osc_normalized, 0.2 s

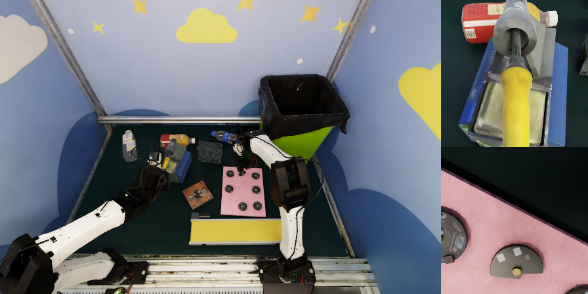R 416 -180 69, 11 5 -99, 42 -91 0, 51. L 331 170 173, 86 -5 -51, -7 -100 -1, 14. Camera -121 -53 879, 64 -2 -77, -1 -100 1

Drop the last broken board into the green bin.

[-0.001, -0.001, -0.016, 0.000, 0.001, 0.006, -0.08, 0.000, 0.000, 0.000, 0.000, 0.000, 0.000, 0.99]
